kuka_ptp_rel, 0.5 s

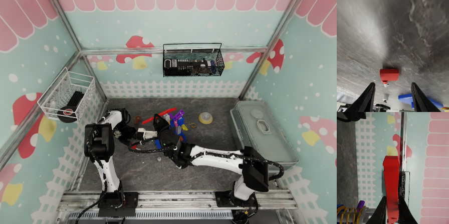R joints 67 98 70 26 48 -90, 306 99 317, 94 33 0, -1 3 100, 17. L joints 1 114 81 -69 14 -66, 319 275 39, -18 -25 -95, 93 -35 -9, 55. Camera -115 47 883, 63 -1 -78, -1 -100 0

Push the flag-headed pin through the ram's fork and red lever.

R: PTP_REL {A1 0.03, A2 0.09, A3 0.21, A4 0.02, A5 0.08, A6 -0.02}
R: GRIP(3.6)
L: PTP_REL {A1 -0.53, A2 0.22, A3 -2.58, A4 1.97, A5 -0.08, A6 -0.22}
L: GRIP(55.3)
